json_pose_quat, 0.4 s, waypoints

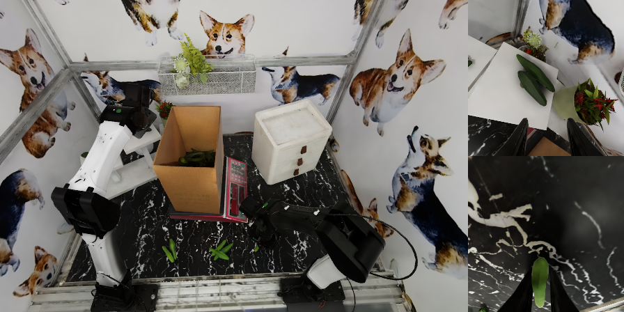R 162 -159 13, 0 0 -100, -62 -78 0, 21. L 510 274 323, 70 30 -65, 67 -59 45, 47. Camera -122 -47 854, 65 -2 -76, -4 -100 -1
{"right": {"position": [0.162, -0.159, 0.013], "rotation": [0.002, -0.945, 0.328, 0.001], "gripper": 0.021}, "left": {"position": [0.510, 0.274, 0.323], "rotation": [0.047, 0.787, 0.453, 0.417], "gripper": 0.047}}

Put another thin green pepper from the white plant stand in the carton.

{"right": {"rotation": [0.001, -0.944, 0.329, 0.001], "gripper": 0.011}, "left": {"position": [0.513, 0.290, 0.301], "rotation": [0.009, 0.737, 0.531, 0.417]}}
